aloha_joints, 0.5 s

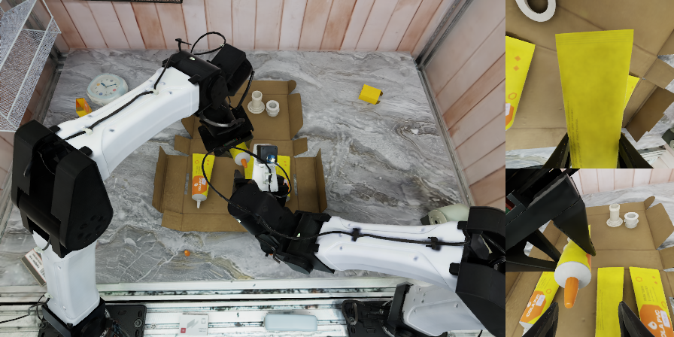R joints 62 92 42 13 42 39, 281 -9 114, 86 21 -46, 14 -97 -19, 56. L joints -35 119 105 -65 14 -58, 344 18 115, 1 -30 -95, 37 -88 28, 40. Camera -5 8 702, 45 -3 -89, -2 -100 3
[-0.607, 2.079, 1.830, -1.133, 0.241, -1.009, 0.43, 1.090, 1.605, 0.737, 0.229, 0.734, 0.680, 0.61]

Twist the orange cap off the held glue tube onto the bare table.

[-0.609, 2.081, 1.828, -1.133, 0.250, -1.010, 0.32, 1.085, 1.604, 0.773, 0.255, 0.744, 0.667, 0.62]
